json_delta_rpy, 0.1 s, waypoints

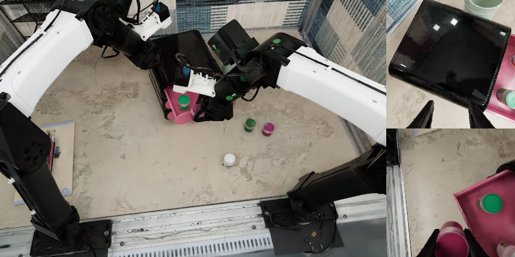R 221 -52 205, 7 58 -81, 98 -19 -6, 33. L 391 47 236, 33 -46 -82, -82 -57 -1, 44. Camera -123 0 714, 51 -6 -86, -12 -99 0

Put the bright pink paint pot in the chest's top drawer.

{"right": {"position": {"x": 70.7, "y": -5.3, "z": 39.0}, "rotation": {"roll": -4.6, "pitch": -0.6, "yaw": -2.4}, "grip": 0.00}, "left": {"position": {"x": 35.7, "y": 26.9, "z": -16.1}, "rotation": {"roll": 0.5, "pitch": 0.5, "yaw": 6.6}, "grip": 0.47}}
